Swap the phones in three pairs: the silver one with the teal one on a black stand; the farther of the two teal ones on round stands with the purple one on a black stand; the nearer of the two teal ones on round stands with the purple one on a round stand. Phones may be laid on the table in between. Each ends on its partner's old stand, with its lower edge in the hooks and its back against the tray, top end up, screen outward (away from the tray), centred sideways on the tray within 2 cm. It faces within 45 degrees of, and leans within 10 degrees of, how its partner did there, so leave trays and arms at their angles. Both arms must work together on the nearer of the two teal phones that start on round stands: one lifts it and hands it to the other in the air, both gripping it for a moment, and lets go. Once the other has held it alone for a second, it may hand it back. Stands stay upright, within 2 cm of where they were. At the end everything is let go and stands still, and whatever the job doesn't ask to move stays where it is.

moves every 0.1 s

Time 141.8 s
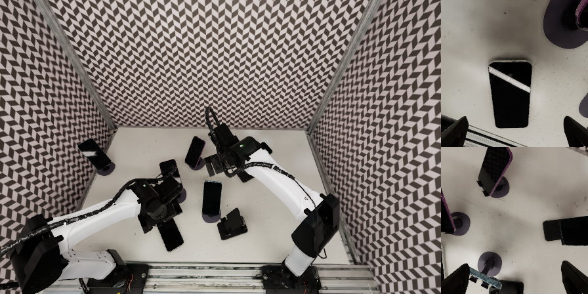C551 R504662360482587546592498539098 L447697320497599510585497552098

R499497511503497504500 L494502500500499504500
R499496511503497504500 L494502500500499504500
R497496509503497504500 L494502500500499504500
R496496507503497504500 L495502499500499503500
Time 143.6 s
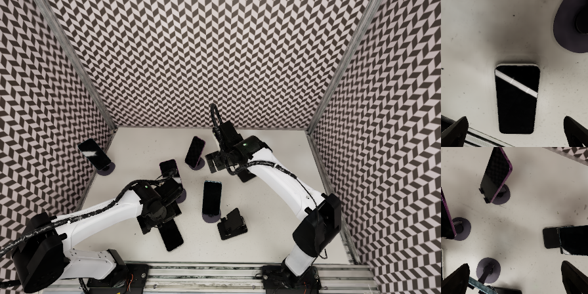C551 R504661364478584549591501541098 L445700319492599509585502553098

L500531506
L502529509
L505519511503501497500
L506515511503501497500
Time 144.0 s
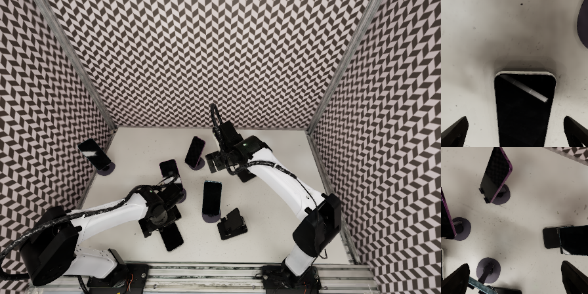C551 R504661364478584549591501541098 L443708319491599507584504553098

L505513510503501497500
L503514508502501498500
L502513507
L502510507502501498500
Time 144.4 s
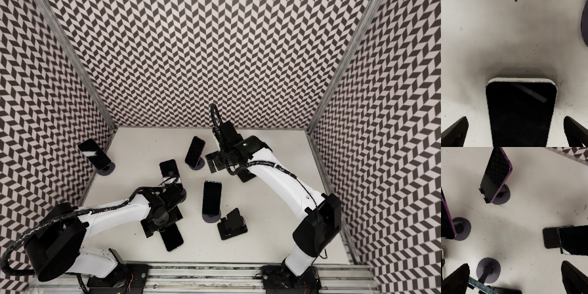C551 R504661364478584549591501541098 L444713320492599508585503553098

L502510507502501498500
L501510507
L501511506
L501508506
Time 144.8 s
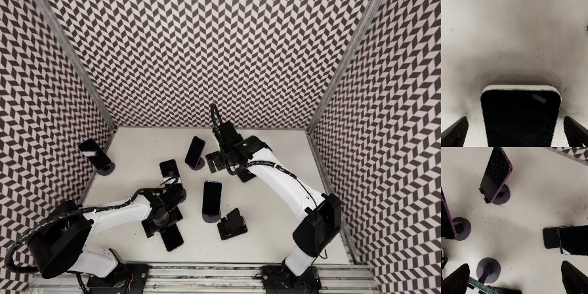C551 R504661364478584549591501541098 L444715321492599509585502553098

L502505505
L502503505
L501502504
L501502503
